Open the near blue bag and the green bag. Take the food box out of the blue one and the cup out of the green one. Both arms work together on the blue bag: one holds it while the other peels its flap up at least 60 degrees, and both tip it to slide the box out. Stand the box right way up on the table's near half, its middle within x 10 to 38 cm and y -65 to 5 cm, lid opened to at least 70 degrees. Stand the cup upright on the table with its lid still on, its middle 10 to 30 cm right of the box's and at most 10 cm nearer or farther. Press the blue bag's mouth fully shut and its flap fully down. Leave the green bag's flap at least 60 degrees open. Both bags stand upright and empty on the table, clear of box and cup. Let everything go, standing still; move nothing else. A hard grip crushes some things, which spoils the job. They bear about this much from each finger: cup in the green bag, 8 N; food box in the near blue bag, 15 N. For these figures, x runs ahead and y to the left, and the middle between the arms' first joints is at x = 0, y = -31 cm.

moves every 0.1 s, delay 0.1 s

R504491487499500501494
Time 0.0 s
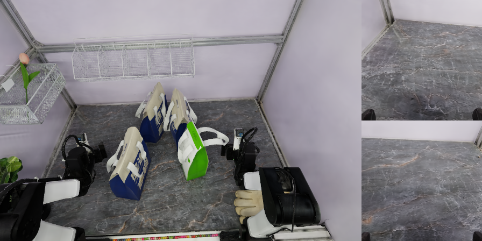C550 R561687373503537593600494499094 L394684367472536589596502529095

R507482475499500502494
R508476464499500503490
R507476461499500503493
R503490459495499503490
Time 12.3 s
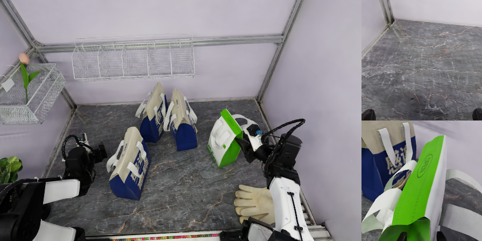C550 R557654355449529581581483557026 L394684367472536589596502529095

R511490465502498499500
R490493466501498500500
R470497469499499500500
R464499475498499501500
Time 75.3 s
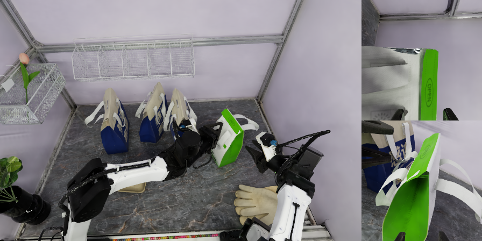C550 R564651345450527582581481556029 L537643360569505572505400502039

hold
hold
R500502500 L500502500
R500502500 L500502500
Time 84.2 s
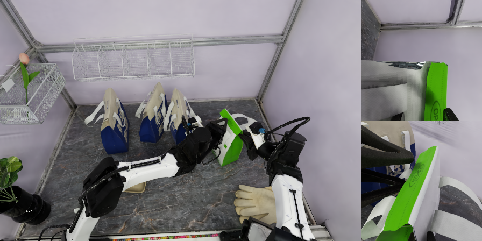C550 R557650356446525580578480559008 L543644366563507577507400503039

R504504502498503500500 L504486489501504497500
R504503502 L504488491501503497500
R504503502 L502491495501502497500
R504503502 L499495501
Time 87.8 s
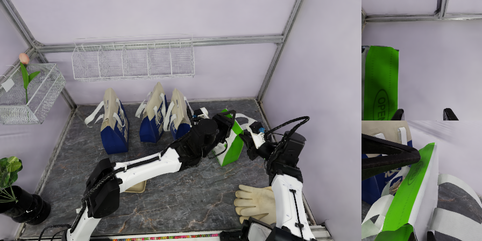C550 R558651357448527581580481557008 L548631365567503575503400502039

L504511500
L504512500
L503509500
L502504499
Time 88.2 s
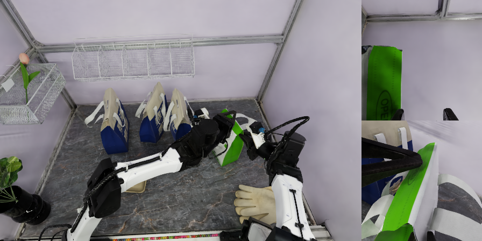C550 R558651357448527581580481557008 L548633365566504575504400502039

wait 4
L492503495498500504500
L484507492496500509500
L481519491495500512500
L481527491495500513500
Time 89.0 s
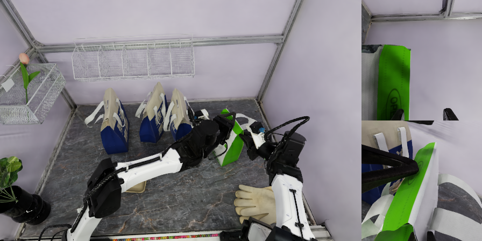C550 R558651357448527581580481557008 L548635364566508574508400504039

L486520494497500509500
L494514498498500507500
L501510501499500505500
L506503503
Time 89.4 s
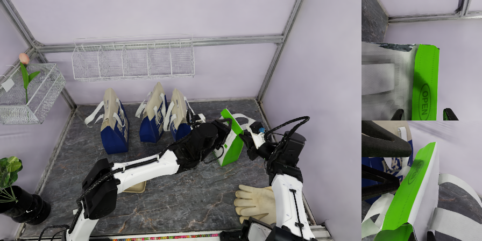C550 R558651357448527581580481557008 L545641363565517574515402509039

L511501505
L509500504
L505498502
R500497500 L501495501
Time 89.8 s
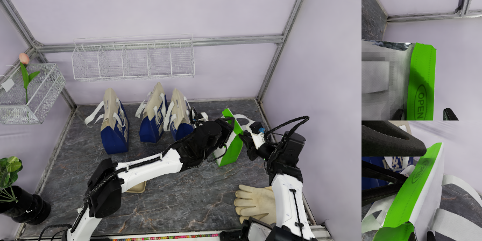C550 R558652356448528581580482557008 L548641364565516574515402508039

R500497500 L501492501
R500497500 L501491501
R500497500 L501487501
R500497500 L500487501
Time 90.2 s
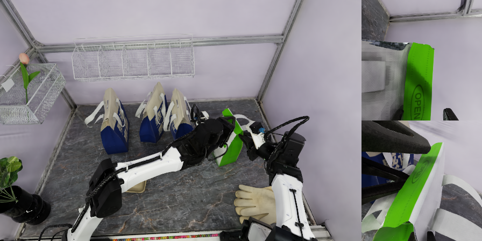C550 R558652356448528581580482558008 L548640364565520573518402510039

R500497500 L500487500
R500497500 L500487500503500498500
R500497500 L500487500503500498500
R500497500 L500487500503500498500
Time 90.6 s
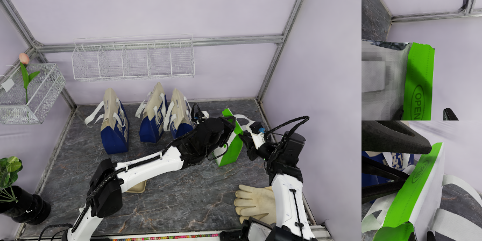C550 R558652356448528581580482558008 L548640364565521573519402511039

R500498500 L500487500503500497500
R500498501 L500488500502500497500
R500498501 L501488500502500497500
R500498501 L501488500502500497500
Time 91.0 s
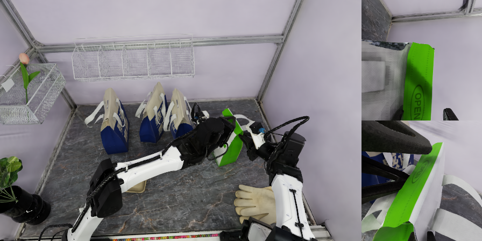C550 R558652356448528581580482558008 L549640364565521573520403510039

R500498501 L500488501502500497500
L501490500502500497500
L500491500501500497500
L500491500501500497500
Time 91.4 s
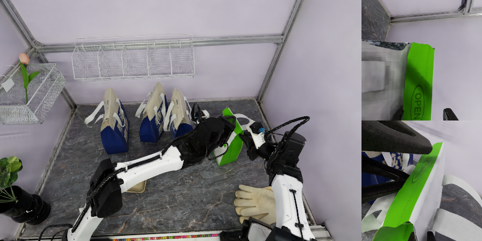C550 R558651356448527581580481557008 L549639364565521573520403510039

L500492500501500497500
L500492500501500497500
L500493500
L500493500
R500502499 L500494500
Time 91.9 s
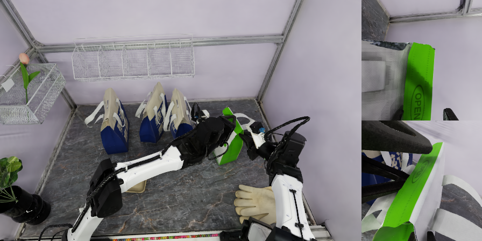C550 R558651357448527581580480557008 L549639364565520573520402509039

R500502499 L500494500
R500502499 L500495500
R500502499 L500495500
R500502499 L500495500
R500502499 L500495500
R500502499 L500496500
R500502499 L500496500
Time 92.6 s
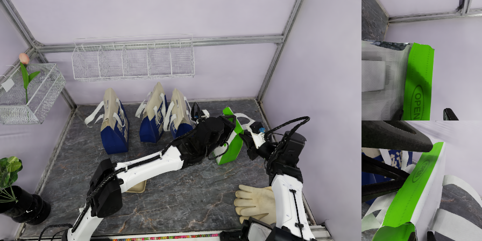C550 R558651357448527581580480557008 L549638364565519574519402509039

L500496500
L500497500
L500496500
L500496500
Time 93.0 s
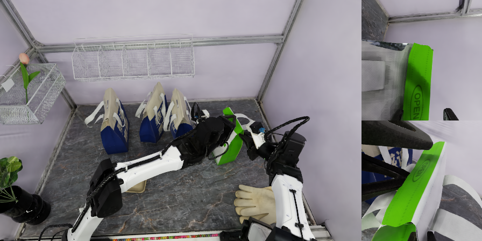C550 R558651357449527581580481557008 L549638364565519574519402509039

L500496500
hold
R502496502 L498517499497500507500
R502496503 L497527499495500510500
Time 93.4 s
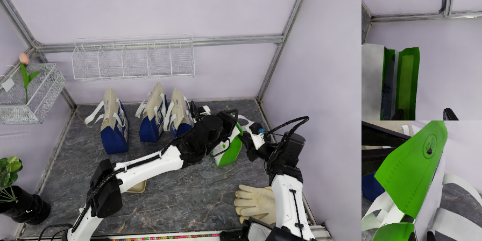C550 R557652356447528580579483558008 L550630365566509574509400504040

R502496503 L497527499495500510500
R502496503 L500500500500500500500
R502496503 L500500500
R502496503
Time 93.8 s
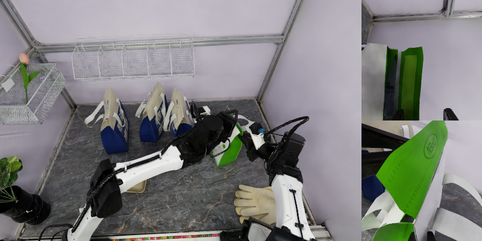C550 R557652356447528580579483558008 L550630365566510574509401504040

R502496503 L500502500
R502496502 L500505500
R502497502 L500506500
R501497501 L500506500499500503500
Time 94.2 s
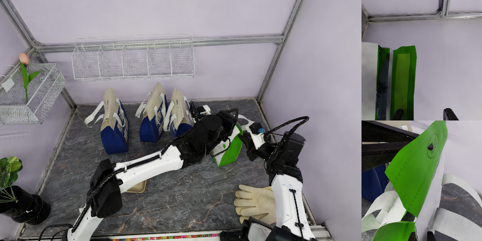C550 R557652356448528580579482558008 L550629365566507575507400503040

R501498501 L500507500499500503500
L500507500499500503500
L499507500499500503500
L500506500499500503500
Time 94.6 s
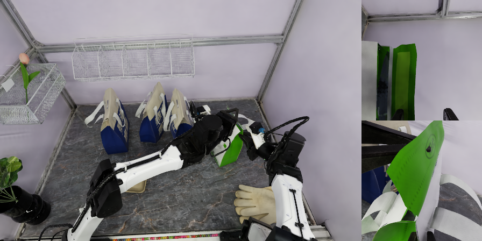C550 R558651357448527581580481557008 L550629365566507575507400503040

L500506500
L500504500
hold
hold
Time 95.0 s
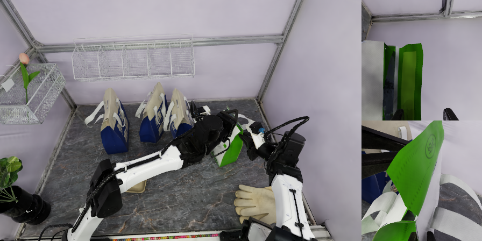C550 R558651357448527581580481557008 L550630365566509574509401504040

hold
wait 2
L501504503498504505500
L502508505496507510500
L504512506494507514493
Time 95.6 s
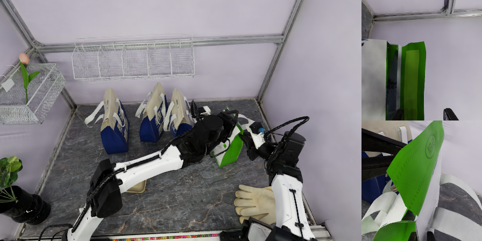C550 R558651357448527581580481557008 L550631364567511574511401505040

L505520507493504518493
L504533509493501517500
L503551508493500517490
L502559507493500515490
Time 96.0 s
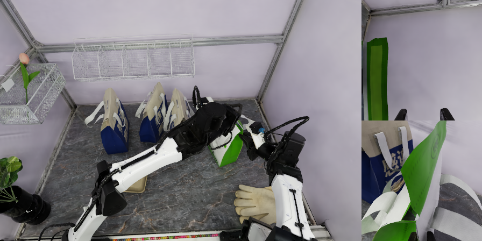C550 R558651357448527581580481557008 L551622363570515569516401505033

L500551507494500512483
L498546507495499510488
L498540508496499509494
L496534507497499507488
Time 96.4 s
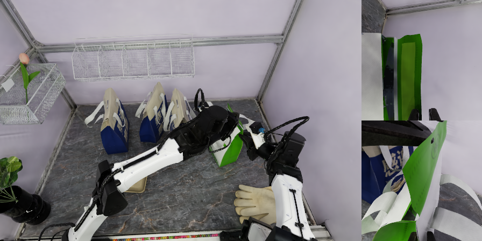C550 R558651357448527581580481557008 L551631363569526568526404509013

L494528507498499505488
L493531506497499505500
R498499499 L495531507496499505500
R498499499 L496530507496499506500
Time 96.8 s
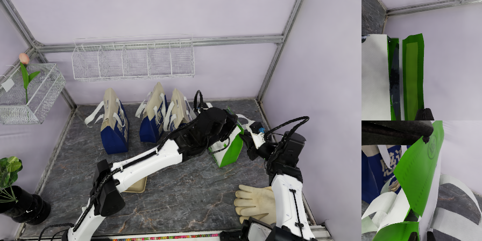C550 R558651357449527582580481557008 L550631363569524568526404508002

R498499499 L496530507496498507500
R498499499 L496530507496498507499
R498499499 L496530507496498507499
R498499499 L496530507496499507499
R498499499 L497530506496499506499
R498499499 L497529505496499507499
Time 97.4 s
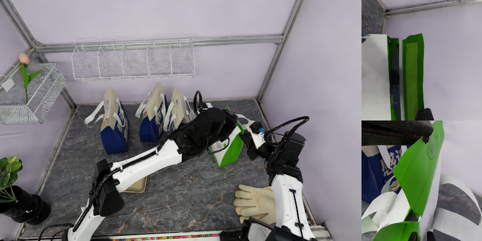C550 R558651357449528582580481557008 L550631363570524568525404507002

R498499499 L497528505496498507499
R498499499 L497527505496498507499
R498499499 L497526505496498506499
L497526505496498506499
L497526505496498507499
L497526505496498506499
L497526505496498506499
L497526505496498507499
L497526505496498507499
L497526505496498506499
L497525505496498506499
L500500500500500500499
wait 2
L500502501
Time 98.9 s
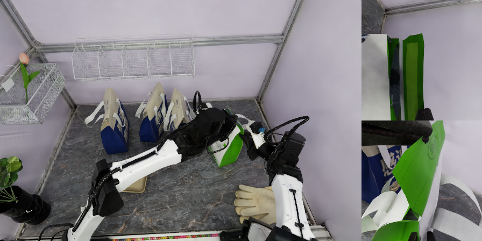C550 R558651357449528581580481557008 L550631363570523567525403507002

L500502500
L499506503498499501515
L498509506497498502515
L499513506497498503528
R506500503501502498500 L504507504499499500518
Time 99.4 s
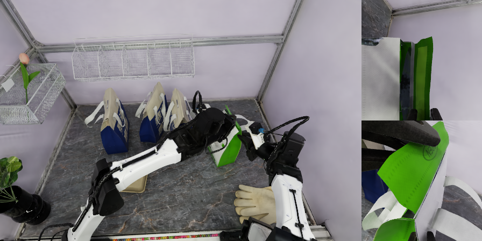C550 R556651356445527579578483560008 L548637364568530567530405511019

R509501504501504497500 L509489498502500495509
R508501504501504497500 L511483495503501494496
R507501504501504498500 L512484495503501494500
R507501504501503498500 L510484494503501494492
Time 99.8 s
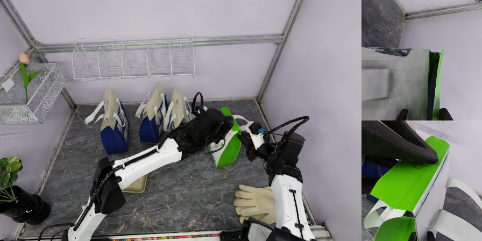C550 R556651355445527579578483560008 L547641366565534568534407514030

R507501504501503498500 L508485493503501494494
R505501503501503498500 L505486492503502495491
R505501503500502498500 L503489491503502495494
R504502502 L501491490502502496491
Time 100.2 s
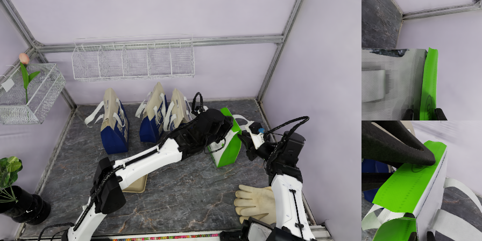C550 R556651356446526580578482559008 L547640366566532568532406513021

R503502502 L500491490502502497494
R503502501 L501489491502502498500
R502501501 L502491491
L503489491
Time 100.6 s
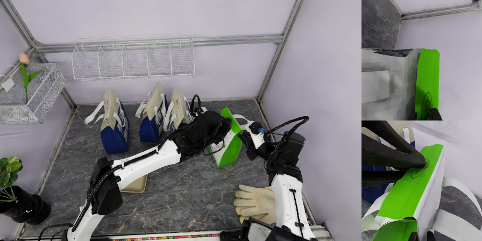C550 R557651356447527580579481559008 L547641366566531568531406513015

L503488491
L503487491501502498500
R498501498 L505479492503502495500
R496501498 L506477493504502494500
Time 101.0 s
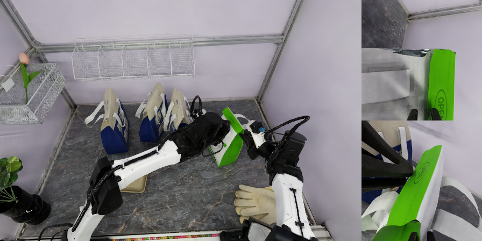C550 R558651357449527581580480557008 L546645365565535568534407515014

R496501498 L505477495504502494500
R496502498 L504477496503501494500
R497501498 L503478497503501494500
R497501498 L503478497503501494500
R498502498 L503478497503501494500
R498501498 L502480498503500495500
L500484500502500496500
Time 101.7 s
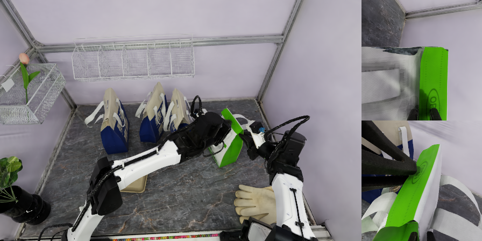C550 R558651357448527581579481558008 L547643365566533567533406513014

L499488501502500497500
L499489501502500497500
L499489501502499497500
L499490502
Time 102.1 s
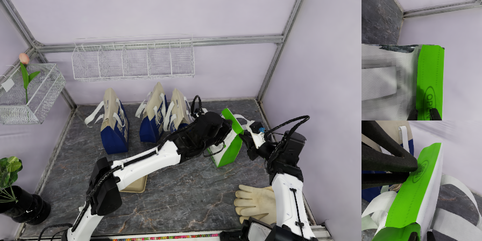C550 R558651357448528581579481558008 L547642364567532567532406513014

L500491502
L500492502
L500493502
L500493501
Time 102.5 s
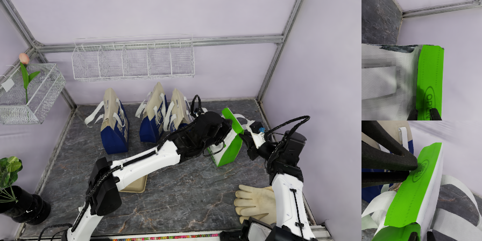C550 R558651357448527581579481558008 L547641364567532567532406513014

R499502500 L500494501
R499503499 L500495501
R499503499 L500496501
R499503499 L500498501
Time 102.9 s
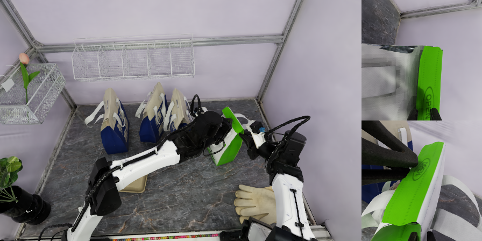C550 R558650357448527581579480558008 L547639365567529568530405511014

R499502500 L500504500
L500517499497501505500
L501525500496501508500
L500500500500500500500
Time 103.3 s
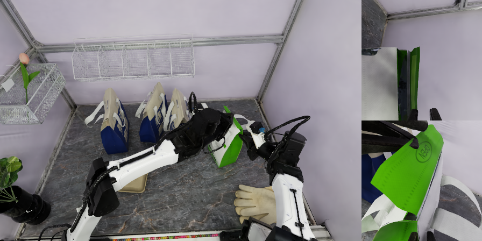C550 R558651356447527580579482558008 L547633365568522569524403508014

L500500500
hold
hold
hold
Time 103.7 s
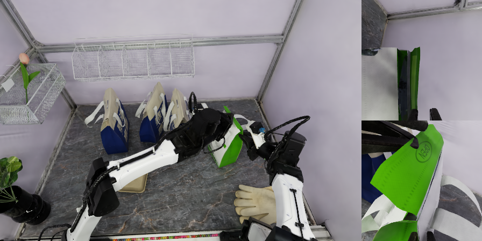C550 R558651356447527580579482558008 L547632365568522569523403508014

L500502500
L500503500
L500503500
L500503500
